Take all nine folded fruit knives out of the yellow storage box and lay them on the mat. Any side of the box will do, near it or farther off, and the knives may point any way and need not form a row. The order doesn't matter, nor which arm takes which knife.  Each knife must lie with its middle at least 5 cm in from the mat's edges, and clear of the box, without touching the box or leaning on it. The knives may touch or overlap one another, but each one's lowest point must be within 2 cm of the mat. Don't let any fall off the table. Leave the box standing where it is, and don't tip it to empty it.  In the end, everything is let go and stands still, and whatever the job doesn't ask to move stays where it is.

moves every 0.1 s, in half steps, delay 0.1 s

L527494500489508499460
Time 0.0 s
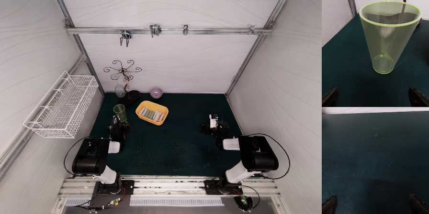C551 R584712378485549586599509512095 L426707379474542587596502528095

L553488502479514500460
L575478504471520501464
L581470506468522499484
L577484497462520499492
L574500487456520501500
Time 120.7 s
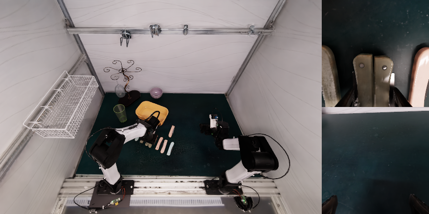C551 R584712378485549586599509512095 L483722351509598516592498461052

L504498507508502498500
L504500507508502498500
L504496507506502500500
L502494508
L502492506
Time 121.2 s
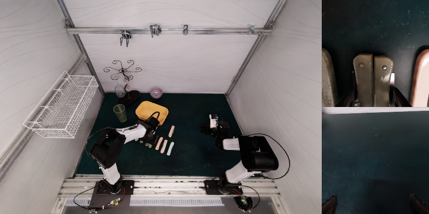C551 R584712378485549586599509512095 L483724351510598517592497461052

L502490508506502500500
L504490507506502500500
L502490508506502500500
L504490505
L501490504
L503492501
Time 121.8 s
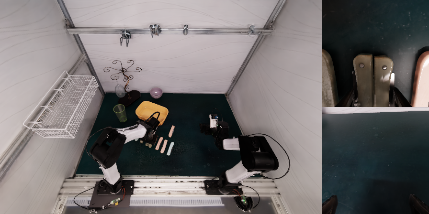C551 R584712378485549586599509512095 L483724352509598518592498461052

L501492502
L503492501
L501492502
L501492502
L501494502
L500496500
hold
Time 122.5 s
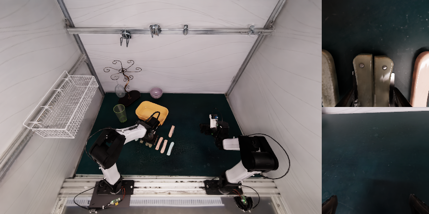C551 R584712378485549586599509512095 L483723352510598519592499461052

hold
hold
hold
L500500500500500500514
L500500500499500498510
L500500500499500498506
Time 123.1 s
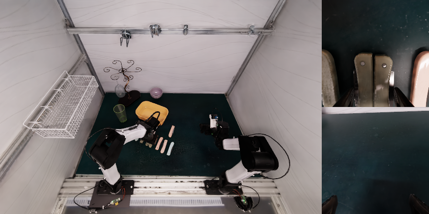C551 R584712378485549586599509512095 L483723352510598520592499461063

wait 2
L501502497
hold
L501482497
L499462498
L499444498
L503428503
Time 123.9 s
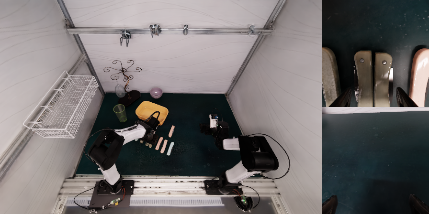C551 R584712378485549586599509512095 L483721352510598519592499460062

L503426503
L500430500
L496454495
L496474493495500504500
L496490493495500504500
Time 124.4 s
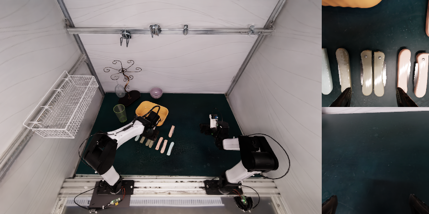C551 R584712378485549586599509512095 L484709353511597521592498460062

L498494494
L500492500
L503490503
L503492503
L503494503
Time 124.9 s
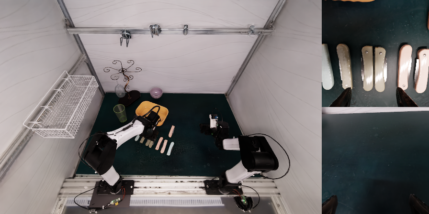C551 R584712378485549586599509512095 L483708352510598520592499460062

hold
hold
hold
hold
hold
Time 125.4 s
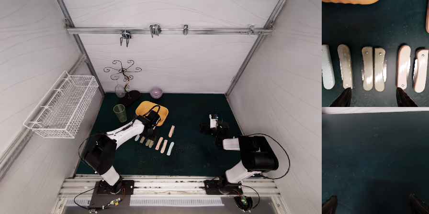C551 R584712378485549586599509512095 L483707352510598519592499460062

hold
hold
hold
hold
hold
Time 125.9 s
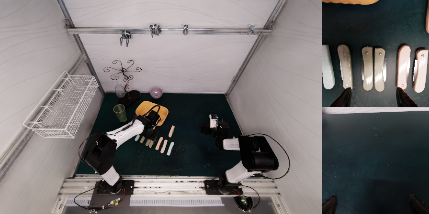C551 R584712378485549586599509512095 L483707352510598519592499460062

hold
hold
hold
hold
hold
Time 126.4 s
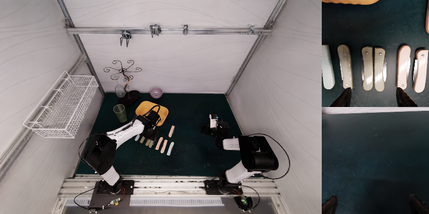C551 R584712378485549586599509512095 L483707352510598519592499460062

done
